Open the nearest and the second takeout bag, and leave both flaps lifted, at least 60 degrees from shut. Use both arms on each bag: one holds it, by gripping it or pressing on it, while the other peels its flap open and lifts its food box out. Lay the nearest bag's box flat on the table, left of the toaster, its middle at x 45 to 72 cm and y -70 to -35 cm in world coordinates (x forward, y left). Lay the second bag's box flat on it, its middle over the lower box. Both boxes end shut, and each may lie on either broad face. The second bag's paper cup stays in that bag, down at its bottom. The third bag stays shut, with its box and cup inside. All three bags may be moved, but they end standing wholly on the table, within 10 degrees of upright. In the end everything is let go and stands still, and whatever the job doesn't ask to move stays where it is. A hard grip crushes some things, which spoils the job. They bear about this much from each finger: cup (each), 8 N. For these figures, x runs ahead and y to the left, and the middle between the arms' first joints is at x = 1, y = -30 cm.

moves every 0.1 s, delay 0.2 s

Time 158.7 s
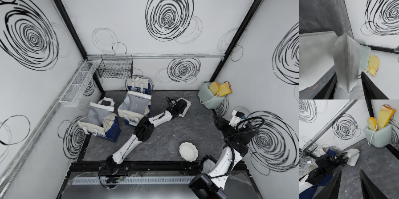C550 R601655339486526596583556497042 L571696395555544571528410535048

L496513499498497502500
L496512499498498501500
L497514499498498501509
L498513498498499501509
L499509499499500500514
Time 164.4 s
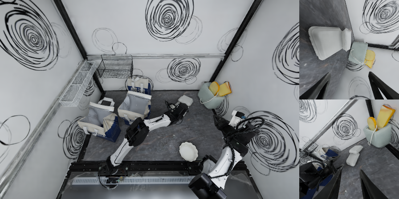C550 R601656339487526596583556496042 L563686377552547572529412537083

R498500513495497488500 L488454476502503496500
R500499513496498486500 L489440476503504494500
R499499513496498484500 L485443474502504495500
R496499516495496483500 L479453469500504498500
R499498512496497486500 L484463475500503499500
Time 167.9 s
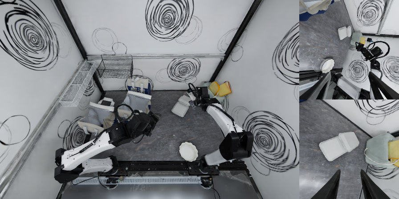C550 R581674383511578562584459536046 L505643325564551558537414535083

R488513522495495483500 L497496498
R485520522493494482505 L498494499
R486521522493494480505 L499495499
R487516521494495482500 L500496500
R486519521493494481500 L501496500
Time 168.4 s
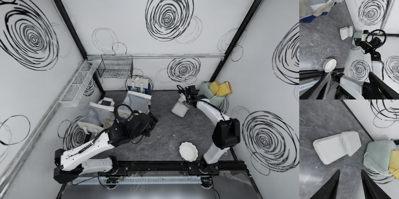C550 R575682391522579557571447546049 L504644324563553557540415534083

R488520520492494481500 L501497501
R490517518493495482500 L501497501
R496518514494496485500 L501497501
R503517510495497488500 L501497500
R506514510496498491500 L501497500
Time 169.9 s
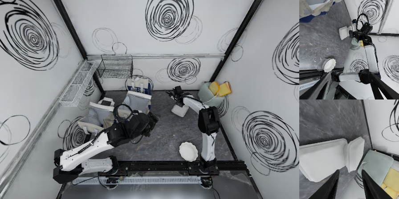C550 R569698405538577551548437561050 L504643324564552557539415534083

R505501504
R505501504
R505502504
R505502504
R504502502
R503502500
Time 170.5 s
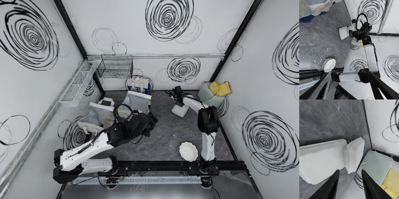C550 R570699406539577551547436561050 L504643324564552557539415534083

hold
hold
hold
hold
hold
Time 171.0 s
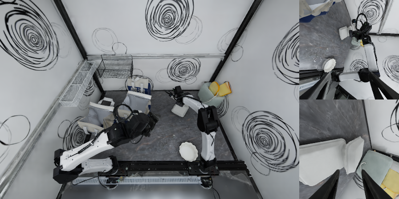C550 R571699406540577550547436561050 L504643324564552557539415534083

hold
hold
R506504502501499500500
R511509503
R516513505501498500500
R516515505501497501500
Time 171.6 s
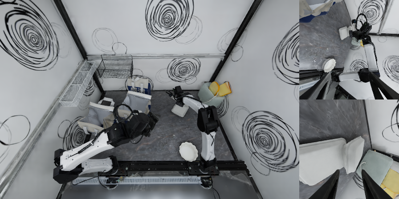C550 R572700406540577550546436561050 L504643324563552557539415534083

R509510505501497502500
R503509506502497502500
R500508507502497502500
R498509505501497502500
R500512505
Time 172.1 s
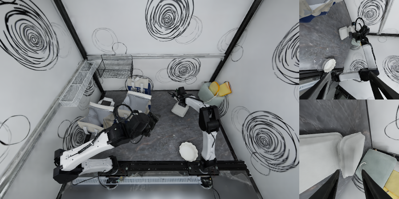C550 R578703408541576551545435561050 L504643324563552557539415534083

R501512504
R501512504
R501510505
R500509506
R500509507
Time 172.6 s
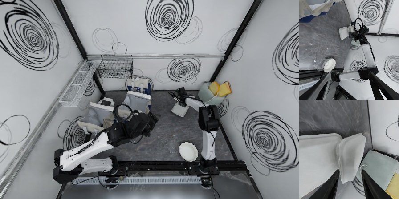C550 R579706410541576551544435562050 L504643324563552557539415534083

R499506506
R498503505501499503500
R496499505502499503494
R496498505502499503494
R496499504502499502492
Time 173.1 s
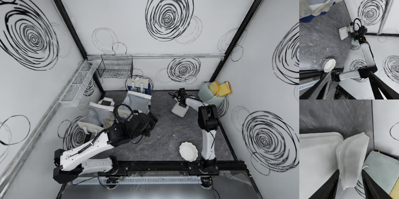C550 R581709410541577550544436563049 L504643324563552557539415534083

R496499504502499502495
R497500503
R497500502
hold
hold
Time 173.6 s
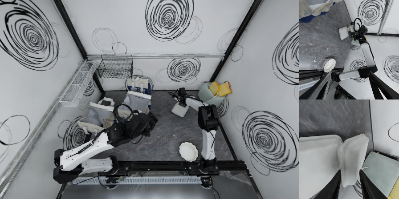C550 R580708411539576551545435562041 L504643324563552557539415534083

R500501499500500500494
R500501499499500500494
R500501498499500500488
R500501498499500500488
R500501498499500500488
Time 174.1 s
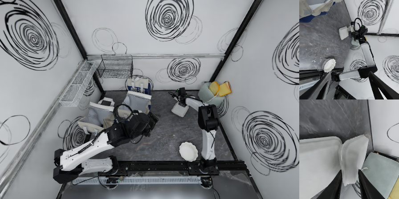C550 R580708412539576552545435561033 L504643324563552557539415534083

R500501498499500500488
R500501498499500500488
R501501498499500500491
R500501499500500500493
R500501499500500500495
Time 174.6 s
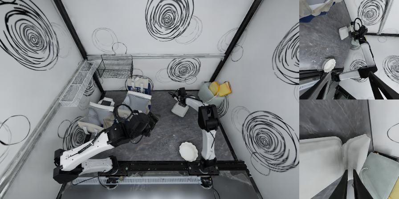C550 R579708412538576552545435562010 L504643324563552557539415534083

hold
hold
hold
hold
hold
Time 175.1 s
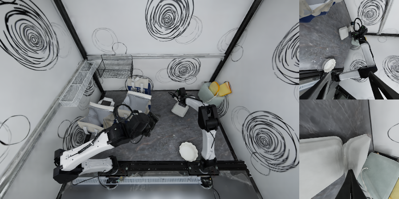C550 R579708411538576552545436562000 L504643324563552557539415534083

hold
R500498501
R500498501
R500498501
hold
R500498501
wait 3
R496490494500500500507
R492481488500500500507
R496478485503495501510
R501474485506490503507
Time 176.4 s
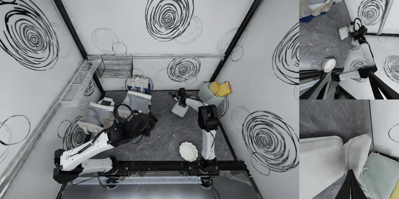C550 R580709411539577551545436562002 L504643324563552557539415534083

R506473491511483504511
R509473501514478506508
R515476507516475506512
R514477510518473507508
R509476510519471506512
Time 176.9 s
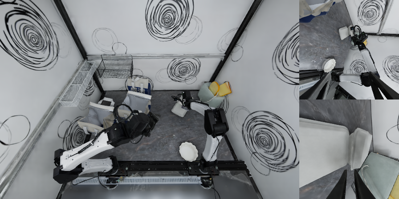C550 R583706403528576558539435566019 L504643324563552557539415534083

R505474511519470507508
R504474512520469506512
R504475512520469506509
R504480510520469506512
R504483509520468506508
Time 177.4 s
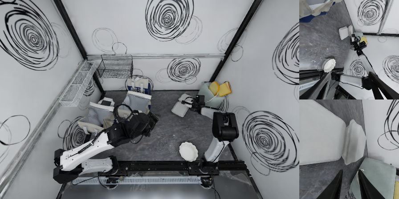C550 R592705402503568573527429565038 L504643324563552557539415534083

R503489510519468506511
R503499509517467506507
R502507507515467506511
R502503508515469506508
R498495507514475504505
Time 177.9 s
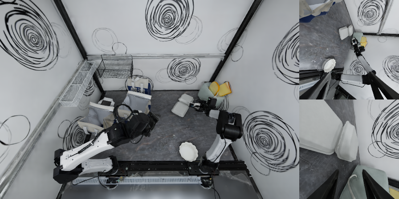C550 R600705404474552581515419557055 L504643324563552557539415534083

R494494506513479503500
R492497505510483503500
R495501505508485503500
R496503503505489502500
R498503502504492502500
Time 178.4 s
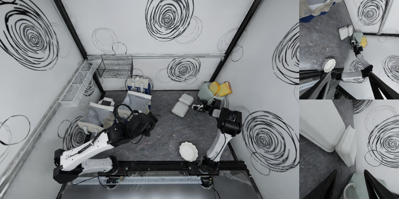C550 R602706407453540578506413549061 L504643324563552557539415534083

R497504502504494502500
R497506504503494502500
R497508505503494502500
R498505504502495501500
R499502502502496501500
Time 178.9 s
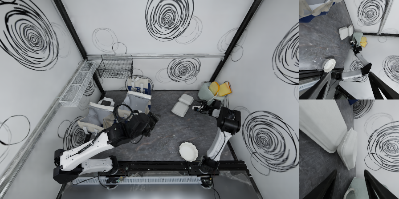C550 R602709408447537576504411546061 L504643324563552557539415534083

R499499501502497501500
R499500501501497501500
hold
hold
hold
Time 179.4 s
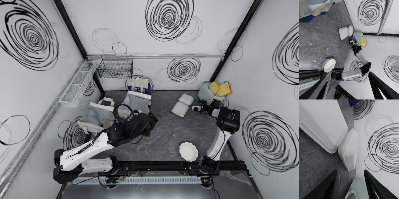C550 R601709409445536576503410544061 L504643324563552557539415534083

R499503499
R499502499
hold
hold
hold
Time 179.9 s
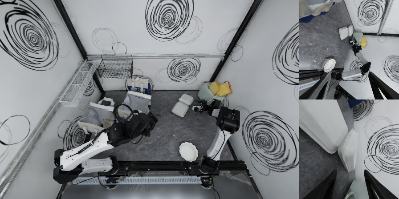C550 R601709409443535575503410544061 L504643324563552557539415534083

hold
R497503502
R493507505500501499500
R489509507
R488510509500501497500
R485509511500501497500
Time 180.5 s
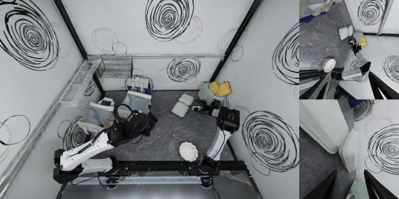C550 R601710409443535574503411545061 L504643324563552557539415534083

R485507512500502497500
R488505514501502498500
R491503515501503499500
R493501516
R492501515
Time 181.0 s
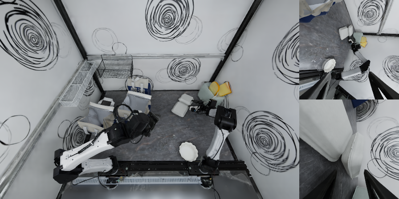C550 R596714411443537574500411545061 L504643324563552557539415534083

R492500514
R491501513
R492501512
R493501511
R493501511
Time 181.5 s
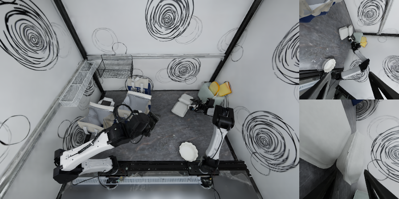C550 R594715416444536574501410544061 L504643324563552557539415534083

R493501511
R494501509
R495500506
R496500504
R497499504
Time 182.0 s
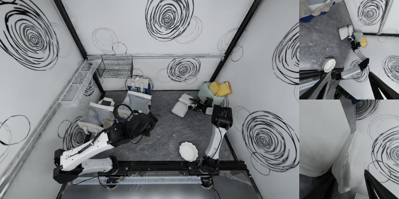C550 R593715418444537574501410545061 L504643324563552557539415534083

R497499504
R496499504
R497500503
R498500502
hold
hold
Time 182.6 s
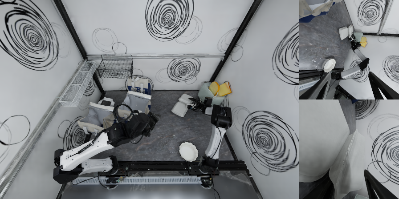C550 R592715419445536575501410544061 L504643324563552557539415534083

hold
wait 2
R500501499499499500494
R500500499499499500494
R499498500499499500488
R498496501500499500491
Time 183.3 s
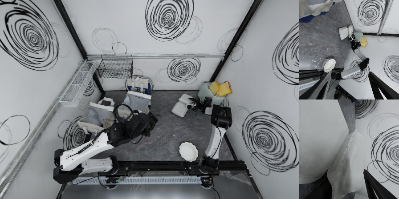C550 R592715419445536575501410544058 L504643324563552557539415534083

R498490502500500499492
R498485504
R497480504501499499493
R497476504501500499494
R497472503501500499488
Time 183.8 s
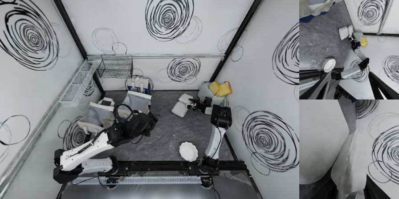C550 R592715420445537575501411545046 L504643324563552557539415534083

R497470502500500500488
R497468502500500500488
R498469501500500500488
R498466501501500499494
R499464501502500499494
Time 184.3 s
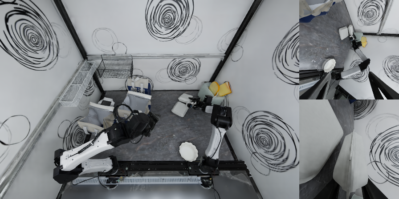C550 R591712421445538574501411546041 L504643324563552557539415534083

R499465502503500499494
R499467503505500499504
R499470503505500499500
R499472503505500499500
R499472503505500499500
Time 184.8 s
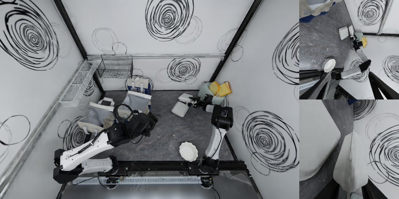C550 R591709420445540573502413549041 L504643324563552557539415534083

R499472503505500499500
R499474503505499499500
R500482503503499499500
R500493502
R500502499
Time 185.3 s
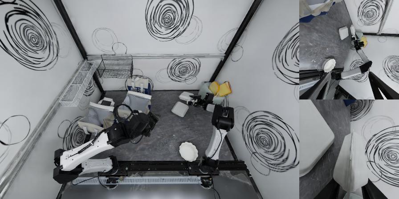C550 R591703421445537575501411545041 L504643324563552557539415534083

R499505498
R499504498
R500504499
R500503499
R500503499
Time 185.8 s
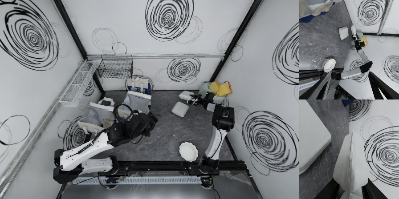C550 R591701421445537575501411545041 L504643324563552557539415534083

R500503499
R500503499
R500503499
R500503500
R500503500
R500503500
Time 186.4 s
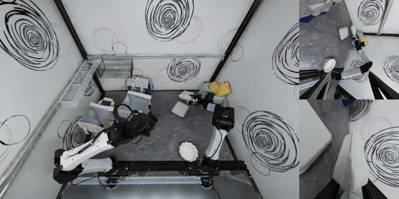C550 R591701421445537575500411545041 L504643324563552557539415534083

R500503500
R500503500
R500503500
R500503500
R495499490506499496500
R489495480511497491500
R484491471515495488500
R482474473521494486500
R481466475523495487500
R481470474521497488500
R481478473518498490500
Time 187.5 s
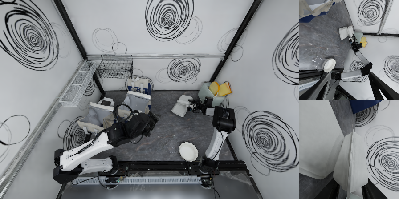C550 R585706410444537574491408539041 L504643324563552557539415534083

R484483476515499491500
R489483483513500493500
R493483488512501494500
R495484491511501494500
R495487491510502495500
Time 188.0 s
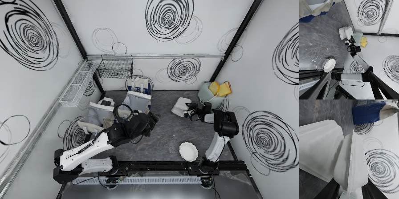C550 R577704397442532575482405527041 L504643324563552557539415534083

R495488493509502495500
R497488495508502496500
R499488499507502496500
R500490501507502497500
R500493501506502497500
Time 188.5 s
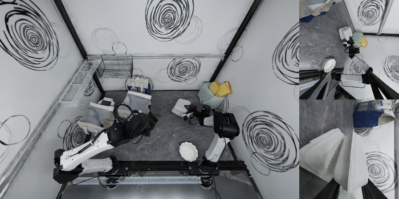C550 R574705393443530576479405522041 L504643324563552557539415534083

R500497500505502498500
R500498500504502498500
R501498501503502498500
R501498502502502499500
R501499502502502499500
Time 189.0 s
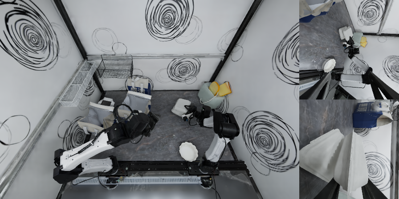C550 R574704392443528577478404518041 L504643324563552557539415534083

R501499502502502499500
R501500502
hold
hold
R501502500
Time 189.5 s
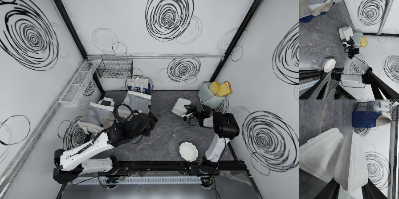C550 R574703392443527578477404516041 L504643324563552557539415534083

R501502500
hold
hold
hold
hold
